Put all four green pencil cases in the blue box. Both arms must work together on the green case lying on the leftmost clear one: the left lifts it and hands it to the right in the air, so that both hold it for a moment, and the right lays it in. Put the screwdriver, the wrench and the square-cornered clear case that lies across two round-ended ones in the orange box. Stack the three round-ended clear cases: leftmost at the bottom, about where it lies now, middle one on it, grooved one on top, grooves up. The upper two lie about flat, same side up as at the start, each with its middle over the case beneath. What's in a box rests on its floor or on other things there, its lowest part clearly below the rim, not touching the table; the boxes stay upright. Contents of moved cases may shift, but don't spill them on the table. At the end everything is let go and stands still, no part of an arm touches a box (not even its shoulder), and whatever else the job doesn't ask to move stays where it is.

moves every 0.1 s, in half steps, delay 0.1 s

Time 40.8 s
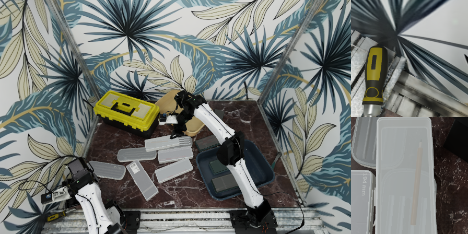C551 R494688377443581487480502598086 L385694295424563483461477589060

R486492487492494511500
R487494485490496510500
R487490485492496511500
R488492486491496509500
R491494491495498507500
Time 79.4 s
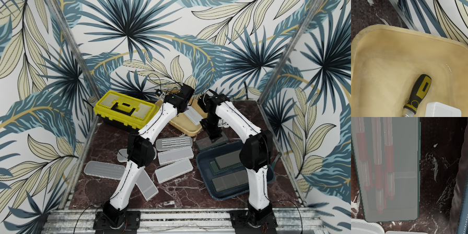C551 R548691370503600497534496406081 L495674415469564571557453568059

R482516508491498512500 L432450407491466489506
R482514508491498512500 L432458407492468491500
R481514506491498512500 L429470407489468492505
R481514504491498512500 L429474407488470491500
R483514503492498511500 L429474411490472490505
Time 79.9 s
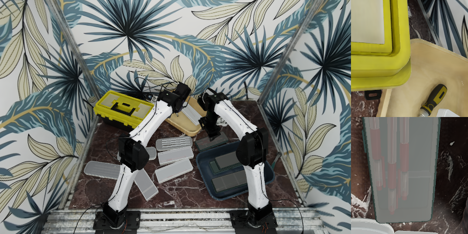C551 R546693373499600495535495406081 L486666402463568563539450577067

R486514503494500510500 L430480408489474488500
R487512501494500510500 L427486408488474486505
R486508499496500509500 L425490411487474485500
R486506499496500509500 L425496411484476484505
R486506499496500509500 L428502412484478484500
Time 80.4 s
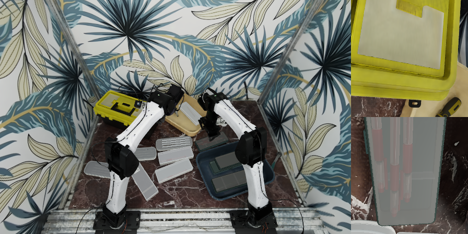C551 R546694374498600493535494407081 L474662388461574554520450584075

R486506499498500508500 L429510411481482483505
R486506499497500506500 L431514410481484483500
R488506500497500506500 L433520414479484480505
R491504500 L437524416479486480500
R493502499 L442534420477488476505
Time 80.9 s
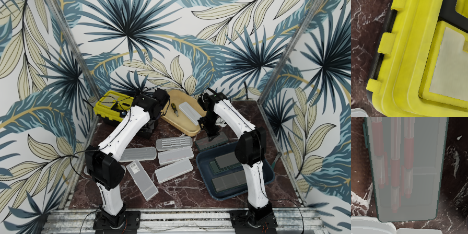C551 R545695374495600491535494407081 L463664376464582545507455589081

R497498502 L443542422475492475500
L446550429472494474500
L451556433470498475500
L457562439466502476500
L459568443463506475500
